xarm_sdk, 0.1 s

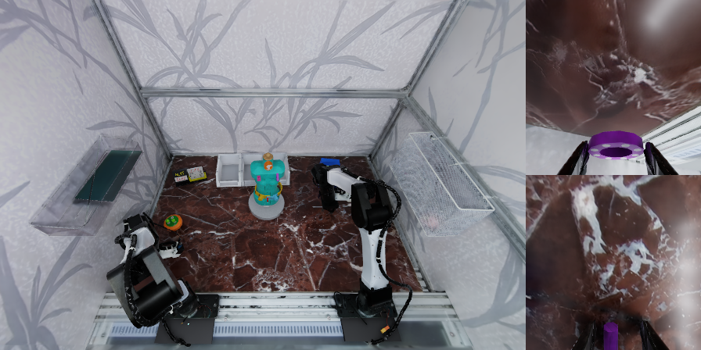R 400 -268 15, -3 -33 -94, -100 4 2, 34. L 118 470 50, -17 30 -94, -86 -51 0, 42. Camera -120 57 887, 63 -1 -77, 0 -100 1
right.set_servo_cartesian([400.3, -268.0, 15.0, 178.8, -19.2, -91.9])
right.set_gripper_position(328)
left.set_servo_cartesian([117.7, 470.1, 50.4, -179.9, 20.0, -59.3])
left.set_gripper_position(397)

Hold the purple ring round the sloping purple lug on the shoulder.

right.set_servo_cartesian([403.3, -261.1, 50.6, 180.5, -19.2, -87.1])
right.set_gripper_position(334)
left.set_servo_cartesian([117.4, 469.9, 50.3, -180.0, 20.0, -59.4])
left.set_gripper_position(313)
